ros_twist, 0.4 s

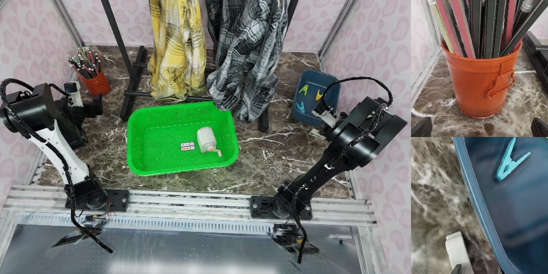R 302 -502 43, 43 18 -89, 74 -64 23, 35. L 389 424 72, 97 0 -23, 0 -100 1, 93. Camera -188 -47 857, 47 0 -88, 4 -100 2

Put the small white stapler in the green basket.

right_twist: {linear: {x: 0.009, y: -0.004, z: 0.032}, angular: {x: -0.01, y: -0.03, z: 0.01}}
right_gripper: {position: 0.036}
left_twist: {linear: {x: 0.000, y: 0.000, z: 0.000}, angular: {x: 0.00, y: 0.00, z: 0.00}}
left_gripper: {position: 0.094}
